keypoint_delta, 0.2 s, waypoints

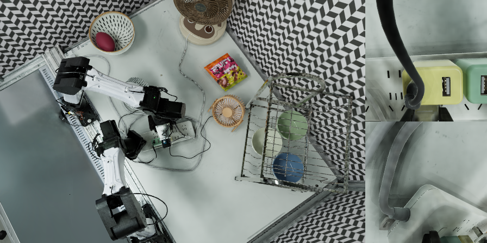R -162 1046 123, 42 88 23, 43 -42 80, 0. L -66 1023 170, 14 93 -33, -97 6 -23, 21. Camera 1089, 0 98 20, 100 0 0

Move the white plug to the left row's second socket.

R501511493499504484499506485 L501501495508495491487498486
